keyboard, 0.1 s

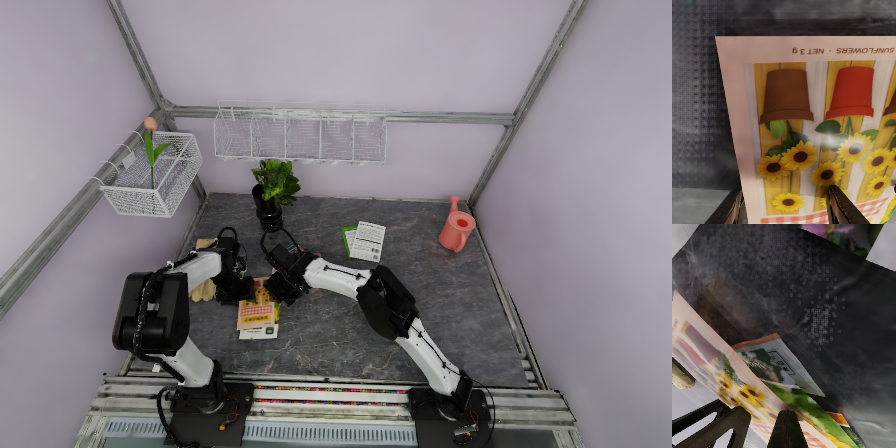R -185 844 405, -53 85 0, 73 45 -51, 0. L -269 845 395, 15 99 0, 98 -15 12, 49. Camera 867, 2 76 65, 100 -2 0

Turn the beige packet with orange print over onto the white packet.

L> a1 r1 l2
